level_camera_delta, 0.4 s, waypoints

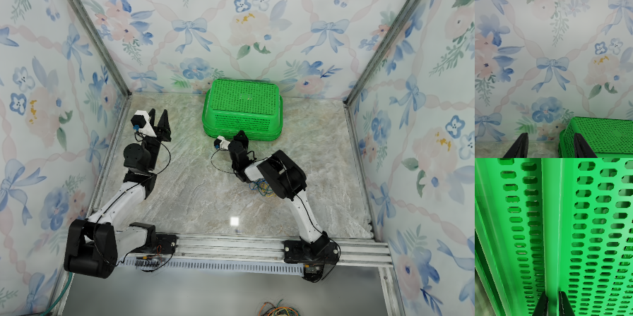R 33 937 613, 7 21 97, 4 -98 21, 10. L -254 665 515, 15 -23 96, 98 -10 -18, 42. Camera 998, 1 89 46, 100 -2 0

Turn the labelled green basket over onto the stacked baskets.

R502512496501499499490 L500499500501500500499
